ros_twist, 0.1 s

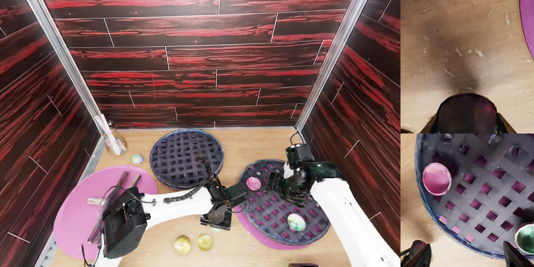R 248 -275 165, 27 13 -95, -38 -90 -23, 77. L 188 -65 48, 6 -6 -100, -21 -98 5, 58. Camera -75 -27 796, 70 3 -71, 2 -100 -3

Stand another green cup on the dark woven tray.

right_twist: {linear: {x: 0.140, y: 0.222, z: 0.034}, angular: {x: 1.37, y: 0.41, z: 0.46}}
right_gripper: {position: 0.076}
left_twist: {linear: {x: 0.090, y: 0.072, z: 0.093}, angular: {x: -0.92, y: -0.90, z: -0.05}}
left_gripper: {position: 0.058}
